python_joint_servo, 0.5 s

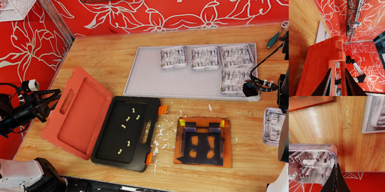R joints -10 96 70 -66 0 -94, 281 -360 94, -3 1 -100, 99 -13 -4, 2. L joints 44 70 36 -44 82 -3, 250 309 195, 70 -71 -13, -1 -19 98, 32. Camera -92 -191 705, 53 32 -79, 19 -95 -26
right.servo_j([-0.180, 1.675, 1.230, -1.157, 0.000, -1.647])
right.gripper.move(0.002)
left.servo_j([0.766, 1.217, 0.627, -0.772, 1.432, -0.061])
left.gripper.move(0.032)

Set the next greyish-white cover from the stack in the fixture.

right.servo_j([0.404, 1.432, 1.010, -1.133, -0.024, -1.113])
right.gripper.move(0.000)
